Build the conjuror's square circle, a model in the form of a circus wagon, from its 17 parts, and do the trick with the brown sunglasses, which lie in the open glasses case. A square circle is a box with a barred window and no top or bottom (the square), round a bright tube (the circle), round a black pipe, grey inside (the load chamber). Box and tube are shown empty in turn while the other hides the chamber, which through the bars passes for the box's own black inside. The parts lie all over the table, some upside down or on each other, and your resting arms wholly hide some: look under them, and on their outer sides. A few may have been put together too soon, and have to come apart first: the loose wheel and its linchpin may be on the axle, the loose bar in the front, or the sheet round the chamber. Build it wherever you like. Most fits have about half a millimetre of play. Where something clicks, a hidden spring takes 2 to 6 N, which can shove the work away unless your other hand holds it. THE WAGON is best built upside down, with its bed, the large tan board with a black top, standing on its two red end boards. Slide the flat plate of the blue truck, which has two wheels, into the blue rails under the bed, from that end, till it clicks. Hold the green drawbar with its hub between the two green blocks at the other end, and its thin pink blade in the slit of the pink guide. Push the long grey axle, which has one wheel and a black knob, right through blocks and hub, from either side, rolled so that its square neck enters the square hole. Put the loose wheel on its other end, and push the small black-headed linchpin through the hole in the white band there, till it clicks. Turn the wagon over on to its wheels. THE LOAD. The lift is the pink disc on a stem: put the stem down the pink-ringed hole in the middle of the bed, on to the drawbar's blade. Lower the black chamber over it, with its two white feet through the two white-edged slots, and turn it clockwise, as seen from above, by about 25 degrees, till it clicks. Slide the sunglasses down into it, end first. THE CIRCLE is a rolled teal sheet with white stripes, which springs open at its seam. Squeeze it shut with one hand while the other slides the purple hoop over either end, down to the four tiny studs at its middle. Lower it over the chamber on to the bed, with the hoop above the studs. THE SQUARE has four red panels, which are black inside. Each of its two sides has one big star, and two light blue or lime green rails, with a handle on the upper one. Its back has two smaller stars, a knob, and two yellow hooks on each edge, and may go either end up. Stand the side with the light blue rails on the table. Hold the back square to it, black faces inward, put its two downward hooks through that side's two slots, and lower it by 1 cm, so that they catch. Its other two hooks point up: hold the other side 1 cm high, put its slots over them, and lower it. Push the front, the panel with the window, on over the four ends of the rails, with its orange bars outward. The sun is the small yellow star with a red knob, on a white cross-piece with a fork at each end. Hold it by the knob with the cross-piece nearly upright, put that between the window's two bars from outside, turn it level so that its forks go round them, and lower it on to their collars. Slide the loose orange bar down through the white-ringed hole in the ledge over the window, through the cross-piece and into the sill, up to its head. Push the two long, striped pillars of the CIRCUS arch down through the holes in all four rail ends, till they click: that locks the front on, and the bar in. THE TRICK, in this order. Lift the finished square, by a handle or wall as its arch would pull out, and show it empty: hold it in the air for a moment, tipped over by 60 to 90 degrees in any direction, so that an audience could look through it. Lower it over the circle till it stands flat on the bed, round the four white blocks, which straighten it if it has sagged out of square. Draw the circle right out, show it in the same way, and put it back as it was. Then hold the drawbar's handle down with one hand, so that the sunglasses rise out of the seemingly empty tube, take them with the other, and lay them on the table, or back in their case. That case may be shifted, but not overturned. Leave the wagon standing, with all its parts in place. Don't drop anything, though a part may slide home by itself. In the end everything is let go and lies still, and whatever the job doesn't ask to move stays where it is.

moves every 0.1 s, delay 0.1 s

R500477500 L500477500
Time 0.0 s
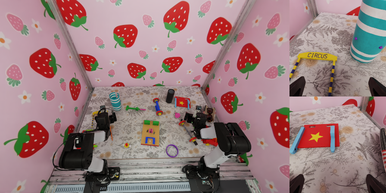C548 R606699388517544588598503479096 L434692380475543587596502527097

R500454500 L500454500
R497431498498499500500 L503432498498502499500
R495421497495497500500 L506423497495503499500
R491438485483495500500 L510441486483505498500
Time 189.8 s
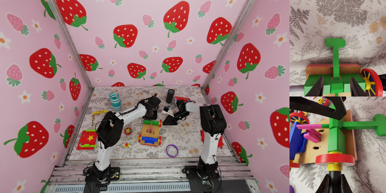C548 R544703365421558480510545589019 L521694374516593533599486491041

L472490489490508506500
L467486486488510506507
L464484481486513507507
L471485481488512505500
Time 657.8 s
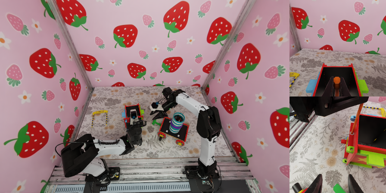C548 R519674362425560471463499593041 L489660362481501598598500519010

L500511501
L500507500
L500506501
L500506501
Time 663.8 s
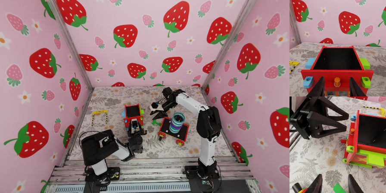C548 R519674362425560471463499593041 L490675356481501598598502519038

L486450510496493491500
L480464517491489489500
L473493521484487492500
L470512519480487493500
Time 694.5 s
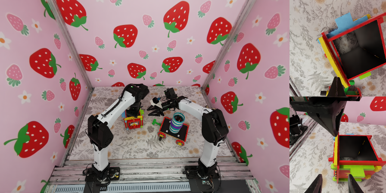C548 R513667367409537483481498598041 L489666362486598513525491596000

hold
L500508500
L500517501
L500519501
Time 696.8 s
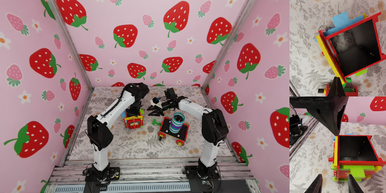C548 R513667367409537483481498598041 L489664363487598514524489596000

L497503498
L498502499
L498502499
L498502500
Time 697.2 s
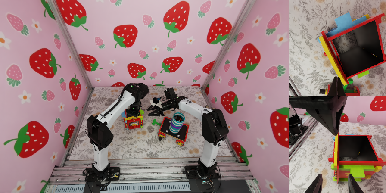C548 R513667367409537483481498598041 L489665362487598513524490597000

L499502500
hold
hold
hold
hold
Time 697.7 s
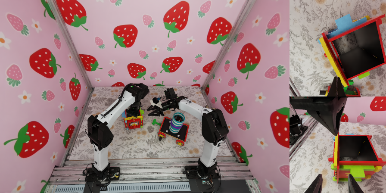C548 R513667367409537483481498598041 L488665362486598513524490597000

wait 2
L501510500
L502521500
L503520501
L505510505503500497500
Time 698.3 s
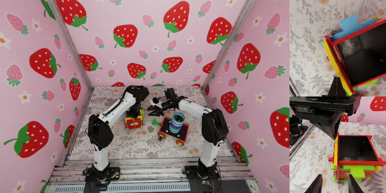C548 R513667367409537483481498598041 L487671361482598509524495597000

L507507505502500497500
L507515502499501497500
L508528498494501498500
L509540494489501500500
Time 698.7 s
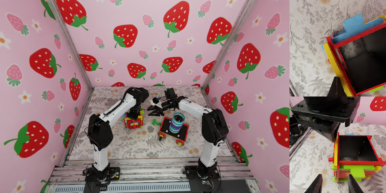C548 R513667367409537483481498598041 L487673361482598509524495597000

L509554490483501502500
L509567486478500503500
L509565486479500503500
L509560486480500502500
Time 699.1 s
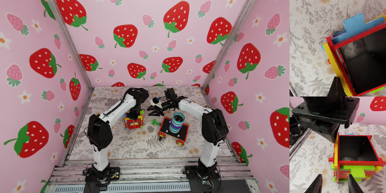C548 R513667367409537483481498598041 L487674361481598509524496597000

L500500500500500500500
L500500500500500500500
hold
L501503499
L501499498
L502495498
L501482498
L500469500
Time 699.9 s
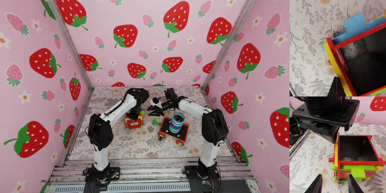C548 R513667367409537483481498598041 L487674361480598508524497597000

L500471500
L498481496
L494494490496500502500
L495497491496500502500
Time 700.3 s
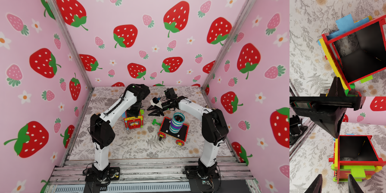C548 R513667367409537483481498598041 L488667363482598511524494597000

L496497492496500501500
L496497493497500501500
L497496494497500501500
L497496494497500501500
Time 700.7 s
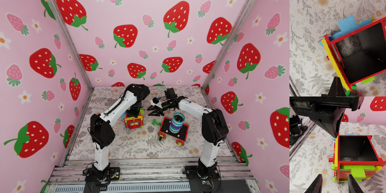C548 R513667367409537483481498598041 L488667362482598510524495597000

L496497493497500501500
L495500491496500501500
L494501491496500502500
L494501491496500502500
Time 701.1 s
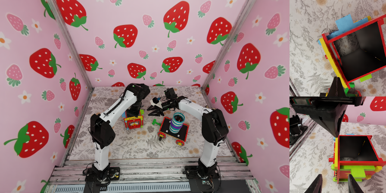C548 R513667367409537483481498598041 L489666363483598511524493597000

L494500491496500502500
R508487499500502500500 L494500495500502498500
R515474499500505500500 L493501498504505495500
R521463497500507500500 L495498504508507491500
R525451497501508500500 L502490515516509485500
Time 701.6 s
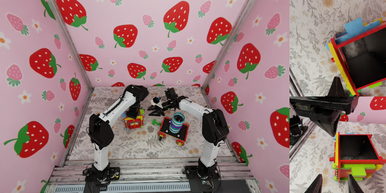C548 R514666367409537484482500598041 L485669359481598505525500597000

R525449495501508499500 L510487527523510480500
R523452495500508499500 L515489534527511478500
R524454495499509498500 L518488540529512477500
R526454494499509498500 L519486544531513477500
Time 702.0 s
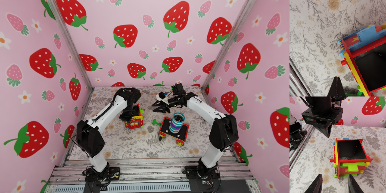C548 R522651366407537492490499600041 L478669354491599509531494595000

R527454494500510499500 L519484545531513477500
R532458493500511499500 L519481545532513477500
R536464492499513498500 L518478546532513477500
R537468492499513498500 L518476545532512478500
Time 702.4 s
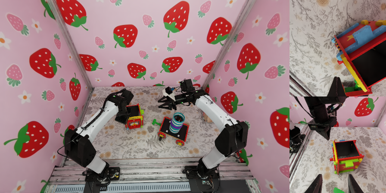C548 R531640365407538501501499600041 L476671354506598519537480591000

R540478491500514498500 L517474545533512479500
R543487490500515498500 L516473545534513479500
R544496490499515498500 L515471545534513480500
R543507490498514498500 L513468545534513480500
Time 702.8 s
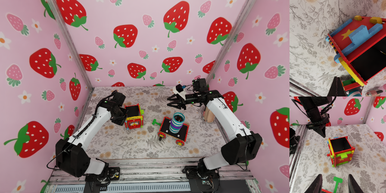C548 R543634364409538514514498599041 L474671355519595526539468587000

R541514492498514498500 L513466545535513480500
R539517491499513497500 L512465543535513481500
R539516491501513497500 L511464542536513482500
R540514491502513497500 L510462542537513482500
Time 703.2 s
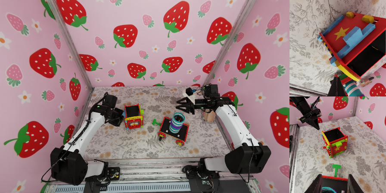C548 R557639362412540527530502595041 L472672356534588534538454581000

R539515491502512497500 L508461541537513483500
R539515491502512497500 L507460540538514484500
R539516490502511497500 L506459539538514484500
R538516489502511498500 L505458538539514485500
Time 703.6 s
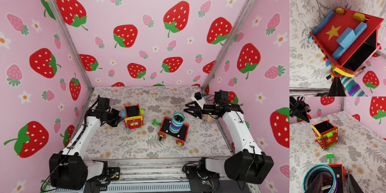C548 R570644361419542540545502589041 L470672358549578540534441573000

R537516489502511498500 L503458536539514486514
R535515488502510498500 L502457534540514486507
R534513488502510499500 L501457533540514487500
R534513488502509499500 L500459531540514488500
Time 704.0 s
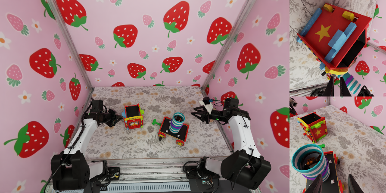C548 R585651359427545552559501581041 L469671360562564545528428564008

R534513487502509499500 L499460529540514489500
R532513488502509500500 L498464528539513489500
R518509491502505501500 L495467526540514488508
R504504494 L493469525542515487508
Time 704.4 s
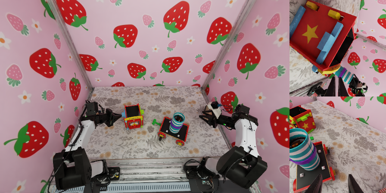C548 R600656357438547563571498571041 L466669363575546548518416551008

R496499496502498502500 L490472523544516487511
R495497497502498502500 L490475521546517487507
R495497497501498502500 L491486517546516489517
R495497497501498503500 L493495514545515492514
